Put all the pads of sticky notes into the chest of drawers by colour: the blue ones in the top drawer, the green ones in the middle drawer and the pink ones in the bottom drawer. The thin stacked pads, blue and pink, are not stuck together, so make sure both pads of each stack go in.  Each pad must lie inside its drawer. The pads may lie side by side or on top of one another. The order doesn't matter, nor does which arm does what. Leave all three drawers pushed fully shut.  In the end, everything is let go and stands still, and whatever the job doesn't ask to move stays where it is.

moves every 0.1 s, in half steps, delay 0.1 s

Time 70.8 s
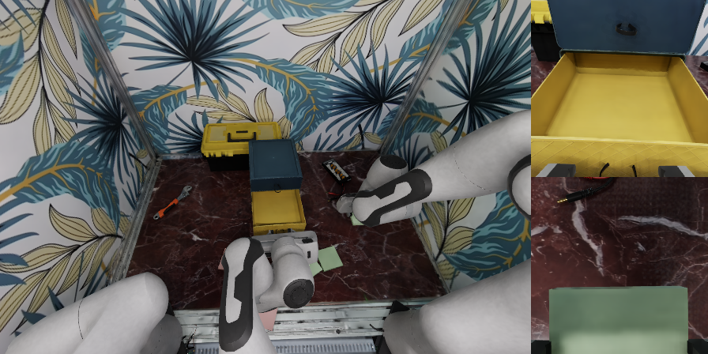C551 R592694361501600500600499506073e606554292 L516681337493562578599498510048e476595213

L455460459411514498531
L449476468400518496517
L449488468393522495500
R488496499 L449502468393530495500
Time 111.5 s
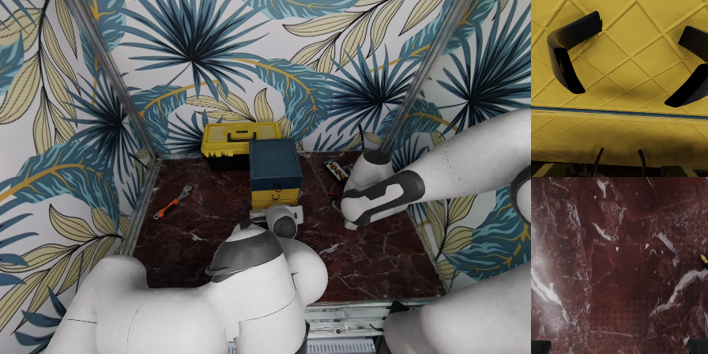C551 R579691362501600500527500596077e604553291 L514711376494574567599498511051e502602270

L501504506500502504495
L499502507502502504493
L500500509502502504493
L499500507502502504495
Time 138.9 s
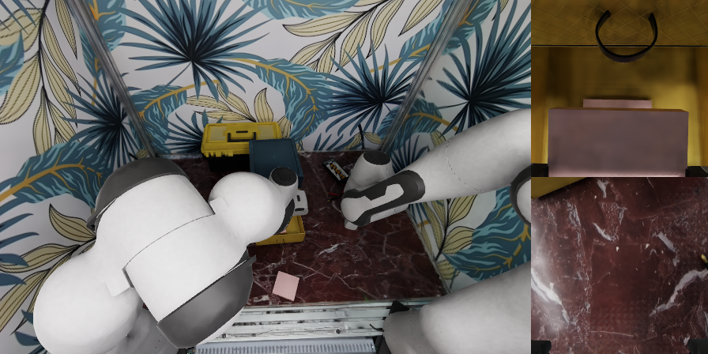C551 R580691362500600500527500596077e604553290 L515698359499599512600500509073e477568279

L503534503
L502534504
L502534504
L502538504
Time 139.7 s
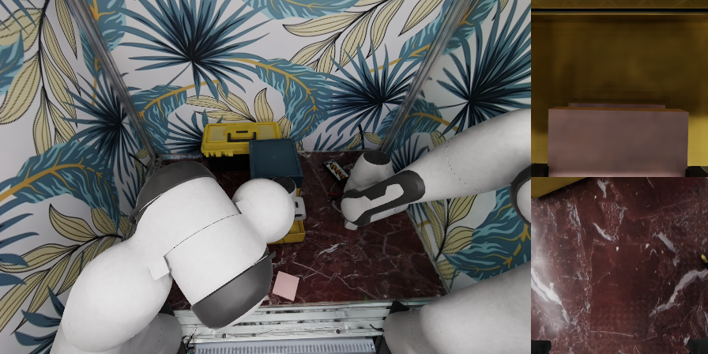C551 R580691362500600500527500596077e604553290 L515709360498599512600501509073e483576284

L505510502
L506500499499498498514
L506496499499498498505
L504492498499498498505
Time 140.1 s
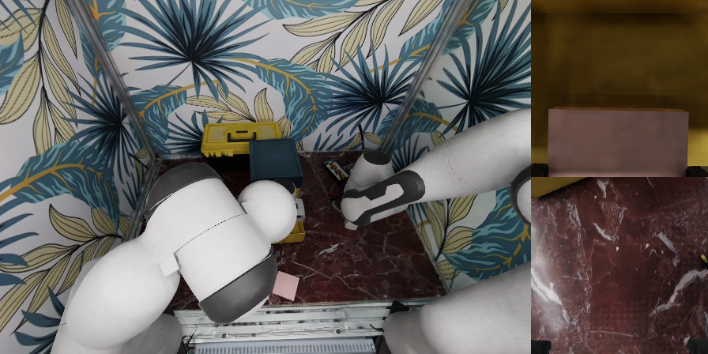C551 R580691362500600500527500596077e604553290 L515712361498599512600501509074e485578285

L504492498
L501488497
L501482497
L500484496
L500484496
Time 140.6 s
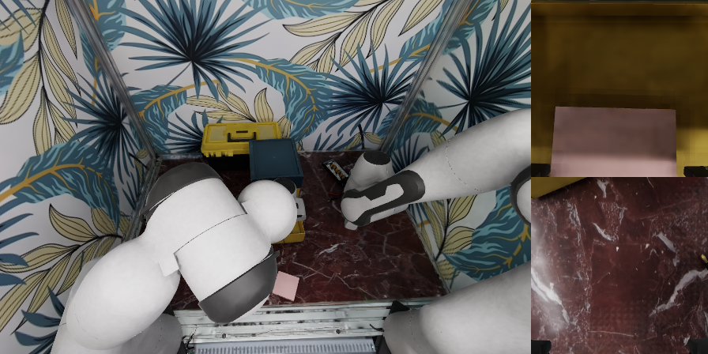C551 R580691362500600500527500596077e604553290 L516712361498599512600500509077e484578285

L498484495
L498484495
L498484495
L498484495
L498486495
L496490491
L495494489
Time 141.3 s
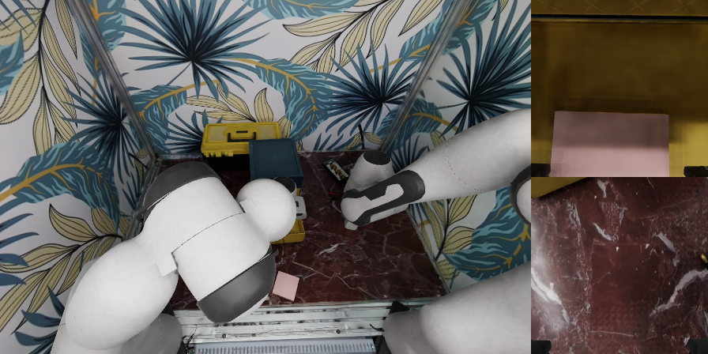C551 R580691362500600500527500596077e604553290 L516710362499599513600499509077e484577285

L495498489
L494500492
L496502495
hold
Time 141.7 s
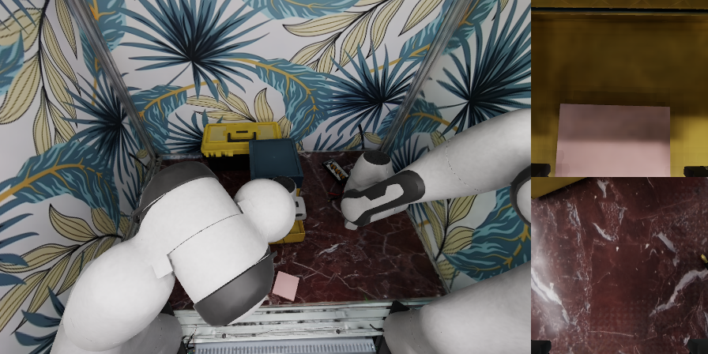C551 R580691362500600500527500596077e604553290 L516709361499599512600500509077e483576284

hold
hold
hold
L503488501
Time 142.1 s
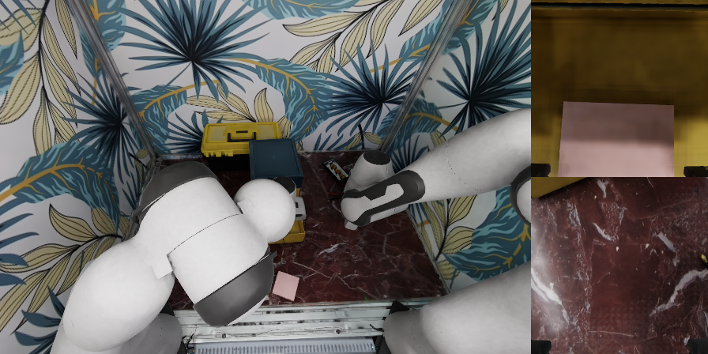C551 R580691362500600500527500596077e604553290 L515710360499599512600500510077e483576284

L502476499
L503446492
L502422486
L503404477499502498489
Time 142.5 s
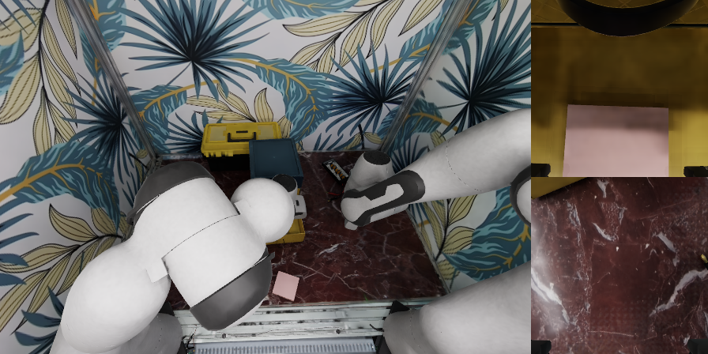C551 R580691362500600500527500596077e604553290 L515706361498599512600501510077e482574282

L503398468499502498489
L502416446497506497500
L504438430494510496507
L508472394492520497500
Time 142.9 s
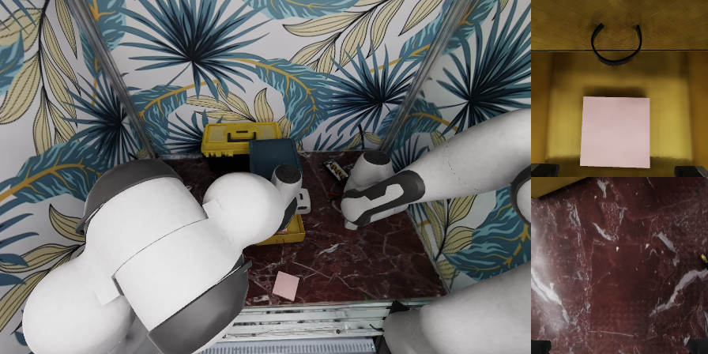C551 R580691362500600500527500596077e604553290 L516692357498599512600501508066e474566276

L510498369490526498500
L514520340490534498512
L518532328490538498512
L520542327492542497508
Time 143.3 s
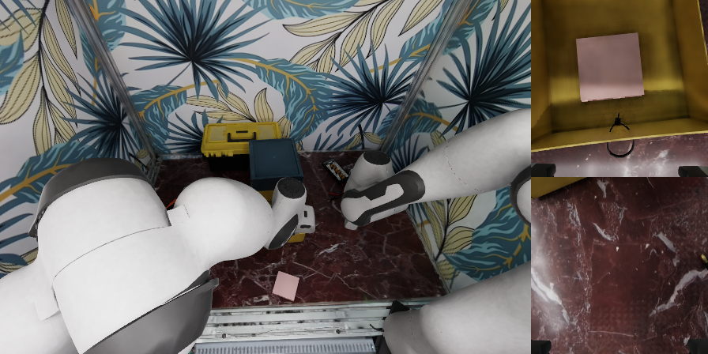C551 R580691362500600500527500596077e604553290 L518692337498600506600502495075e467560271

L520548333492542497500
L519556365493538494500
L516562392495532494500
L513572435499522494500
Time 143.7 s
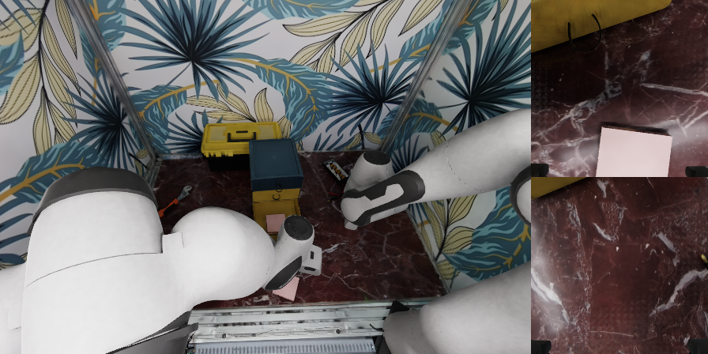C551 R580691362500600500527500596077e604553290 L521699311497600500597502476079e466560266

L509584470502516495500
L506578499503510497500e571548521
L506568515504506498500e563546524
L513546520503504497500
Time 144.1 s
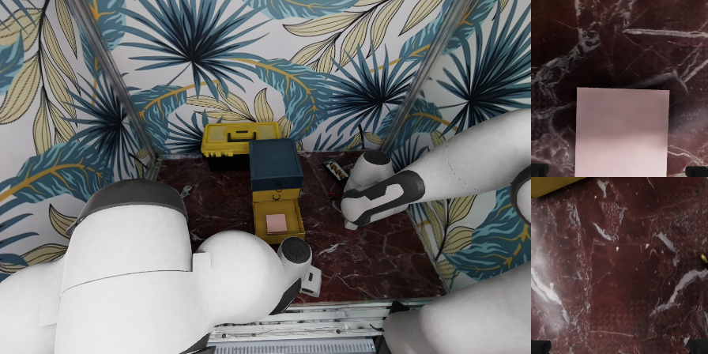C551 R580691362500600500527500596077e604553290 L520708302498600498595501469079e472563265

L520528520505504496500
L520518515504504494500
L520514511504502494500
L517514510502502495500
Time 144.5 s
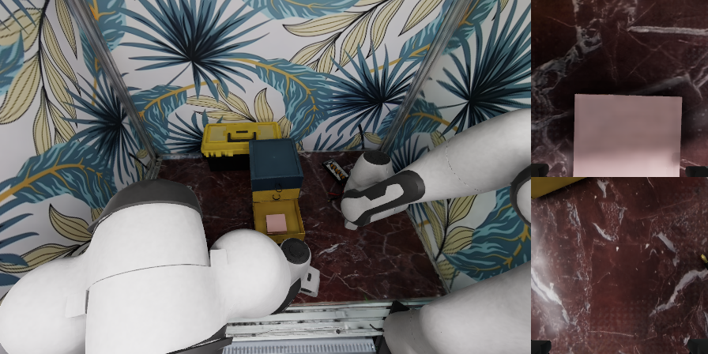C551 R580691362500600500527500596077e604553290 L520711303498600499595502469079e475565267

L516514511502502495500
L512512512
L509510509
L504506505
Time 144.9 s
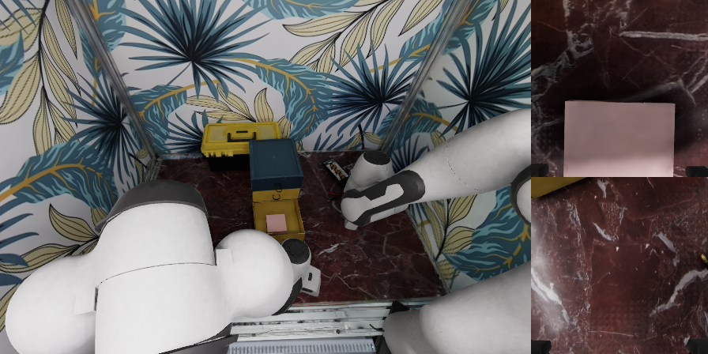C551 R580691362500600500527500596077e604553290 L522713304500600499595500468079e476566268

hold
hold
hold
hold
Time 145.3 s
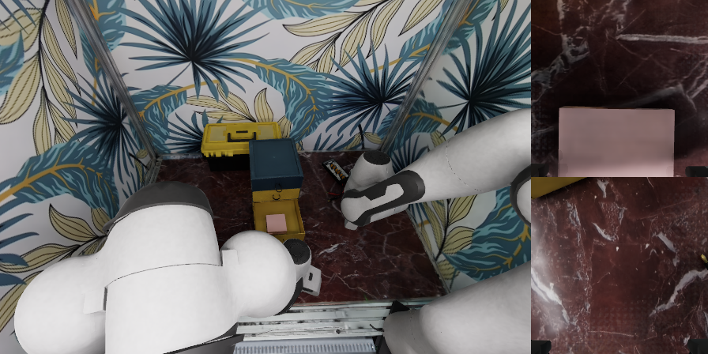C551 R580691362500600500527500596077e604553290 L522714305500600500595500468079e477567268

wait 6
L498500501
L498502501500502500500
L498506501
L498508501
L498510501
L498512501
L498512501
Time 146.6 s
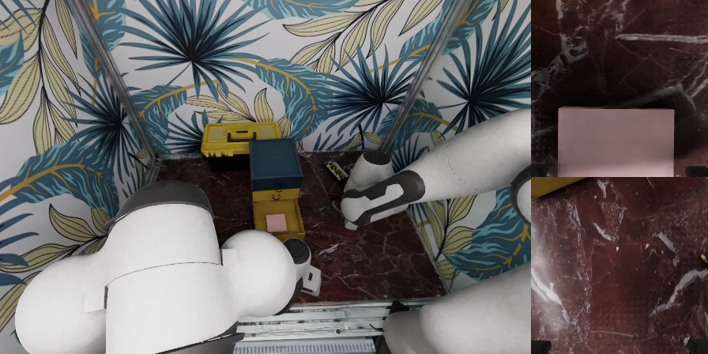C551 R580691362500600500527500596077e604553290 L522714305500600499595500467079e477567268

L498512501
L499510503
L499510503
L499510503
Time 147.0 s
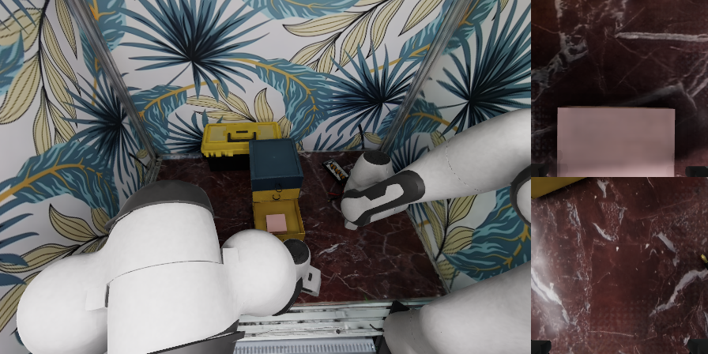C551 R580691362500600500527500596077e604553290 L522714305500600499595499467079e478568269

L501508502
L503504501
L503502501
hold
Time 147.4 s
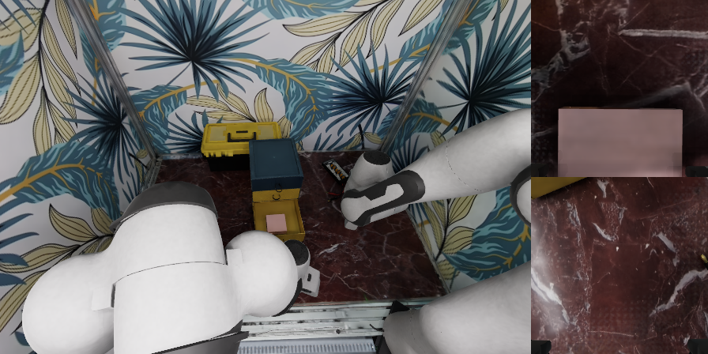C551 R580691362500600500527500596077e604553290 L522715305500600500594500467079e479568269

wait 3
L500500500
L500502500
L500504500
L501506502
L501508502
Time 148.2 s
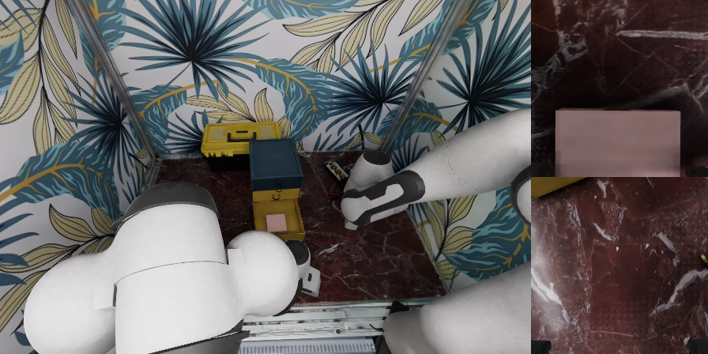C551 R580691362500600500527500596077e604553290 L522715305500600500594500467079e479569269

L501508502
L503510501
L502508499
L502508499
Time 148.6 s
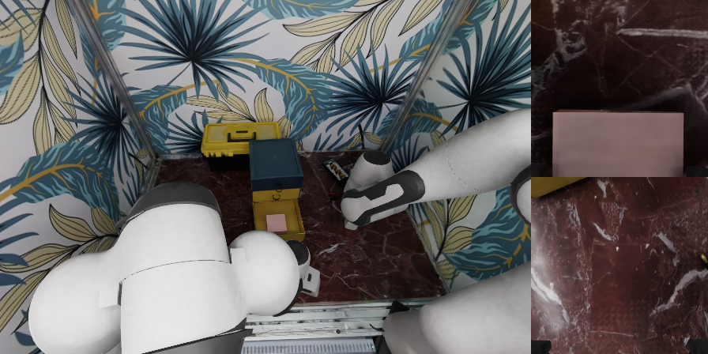C551 R580691362500600500527500596077e604553290 L522716305500600500594500467079e480569269

L501508502
L501508502
L501508502
L501506502
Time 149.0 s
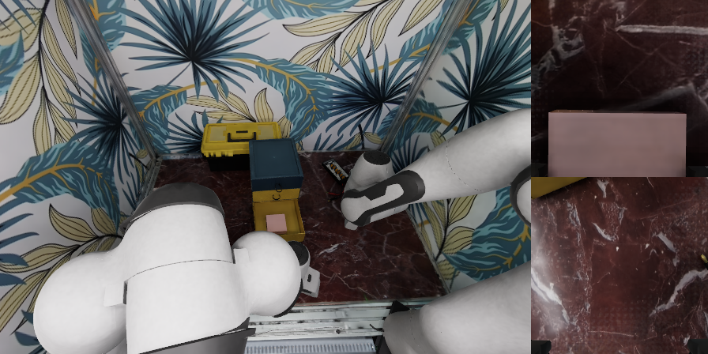C551 R580691362500600500527500596077e604553290 L522718305500600500594500467079e480570270

L501504502
hold
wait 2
L500502500500500500491
L500502500500500500491
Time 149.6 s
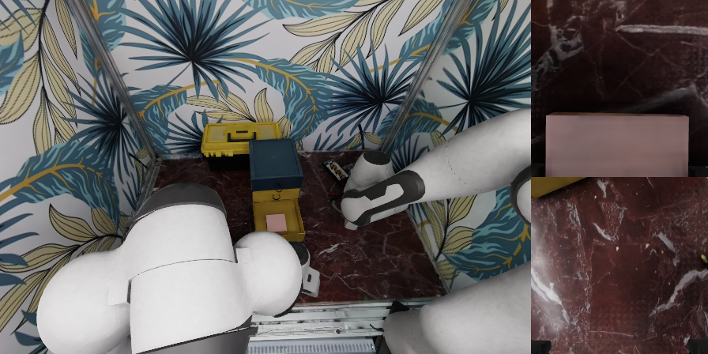C551 R580691362500600500527500596077e604553290 L522718305500600500594500467079e481571270

L500500500500500500495
L500500500500500500495
L500500500500500500495
L500498500500500500505
L500494500
L499482498
L498468496
L495458485
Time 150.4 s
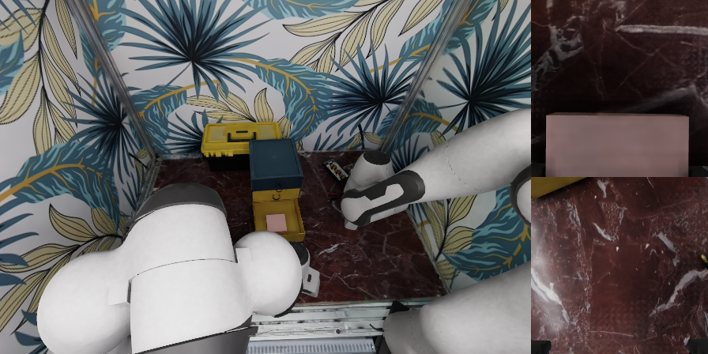C551 R580691362500600500527500596077e604553290 L522718305500600500594500467075e481571270

L490448474
L483450462
L476454456
L474464461
